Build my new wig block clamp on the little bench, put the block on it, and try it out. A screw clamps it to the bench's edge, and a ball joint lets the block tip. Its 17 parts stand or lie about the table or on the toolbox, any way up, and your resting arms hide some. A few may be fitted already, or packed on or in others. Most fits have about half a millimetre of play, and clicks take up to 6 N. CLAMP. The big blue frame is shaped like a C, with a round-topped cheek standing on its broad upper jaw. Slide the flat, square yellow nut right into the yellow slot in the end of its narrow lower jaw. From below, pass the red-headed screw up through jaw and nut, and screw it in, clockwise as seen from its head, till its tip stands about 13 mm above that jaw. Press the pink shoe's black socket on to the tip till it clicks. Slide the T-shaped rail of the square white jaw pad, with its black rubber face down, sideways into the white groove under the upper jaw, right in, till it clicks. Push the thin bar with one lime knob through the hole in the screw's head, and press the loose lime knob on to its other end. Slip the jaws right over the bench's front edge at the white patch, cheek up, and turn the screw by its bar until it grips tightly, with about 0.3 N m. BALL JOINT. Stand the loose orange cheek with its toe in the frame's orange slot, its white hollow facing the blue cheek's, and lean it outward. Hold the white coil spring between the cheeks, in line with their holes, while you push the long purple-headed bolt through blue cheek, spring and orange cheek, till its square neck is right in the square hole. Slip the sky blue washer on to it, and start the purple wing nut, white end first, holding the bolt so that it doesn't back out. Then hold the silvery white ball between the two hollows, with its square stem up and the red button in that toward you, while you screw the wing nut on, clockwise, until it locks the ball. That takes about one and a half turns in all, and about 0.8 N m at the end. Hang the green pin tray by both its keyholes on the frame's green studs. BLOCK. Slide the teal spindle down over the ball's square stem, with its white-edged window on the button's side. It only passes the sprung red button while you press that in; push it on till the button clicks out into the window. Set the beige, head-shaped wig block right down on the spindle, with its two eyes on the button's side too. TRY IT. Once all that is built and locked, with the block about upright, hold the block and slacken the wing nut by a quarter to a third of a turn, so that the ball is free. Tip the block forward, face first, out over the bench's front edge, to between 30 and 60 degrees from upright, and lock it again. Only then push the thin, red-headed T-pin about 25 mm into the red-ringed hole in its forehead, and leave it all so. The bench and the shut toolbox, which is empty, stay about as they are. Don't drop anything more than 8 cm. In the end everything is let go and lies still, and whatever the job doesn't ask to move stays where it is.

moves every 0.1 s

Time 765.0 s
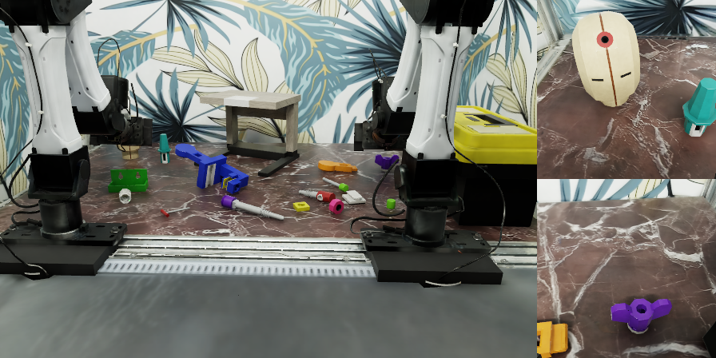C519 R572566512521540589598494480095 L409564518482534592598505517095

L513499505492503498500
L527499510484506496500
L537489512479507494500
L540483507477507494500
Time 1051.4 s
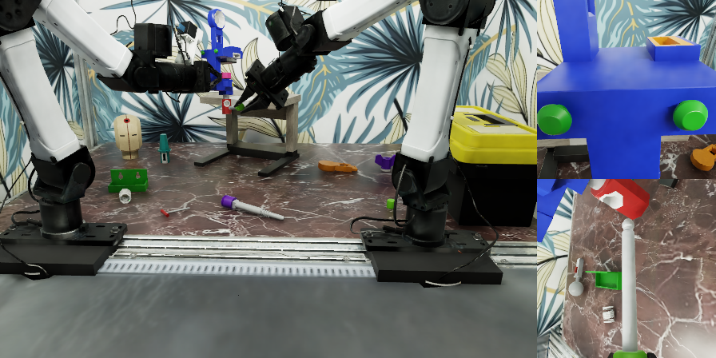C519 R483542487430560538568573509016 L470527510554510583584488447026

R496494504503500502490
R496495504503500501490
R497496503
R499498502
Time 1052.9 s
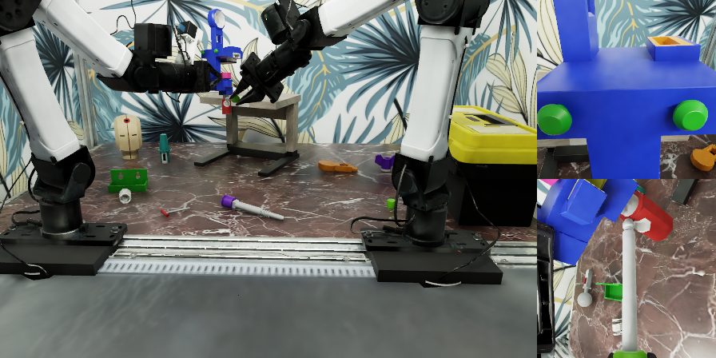C519 R480538490430558542567574510016 L470527510554510583584488447026

R502507504496502499490
R502508506496502499490
R501508507496502499490
R500508508497501499490 L502501499
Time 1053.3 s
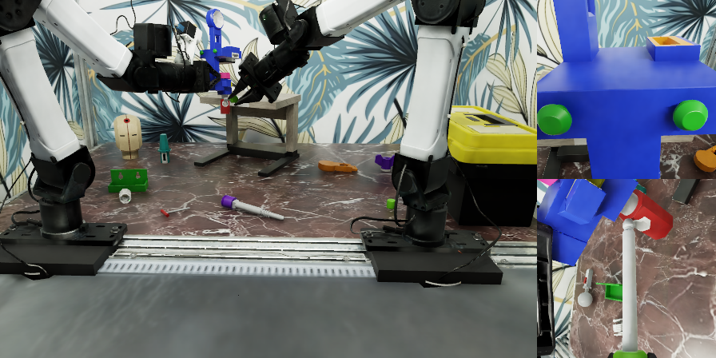C519 R479539491430558541567574510017 L469527510553510584585488448026

R501508509497502499490 L503501498
R502509511497502499490 L504501497
R503509513498503498490 L505501497500503500490
R504508512498503498490 L505501496500503500490
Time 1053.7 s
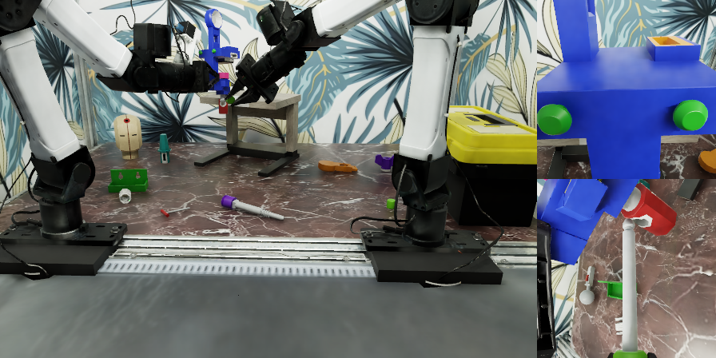C519 R478539491429558539566574510017 L468527511552510585586489449026

R507507512498504498490 L505500496500504500490
R509507511499505498490 L505500497500503500490
R510506511499505498490 L502501498
R508504508499504498490 L495501503
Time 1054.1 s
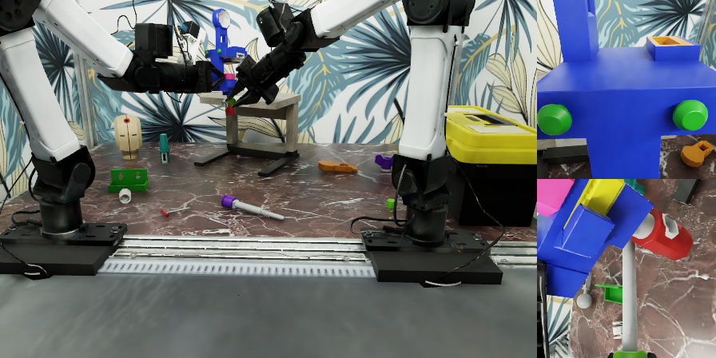C519 R478540493430559540567574509017 L472527508558510581581488443026

R506504506499503499490 L491501506500495500490
R505504505 L491501506500495500490
R505504504 L493501504500496500490
R505503504 L494501504500496501490
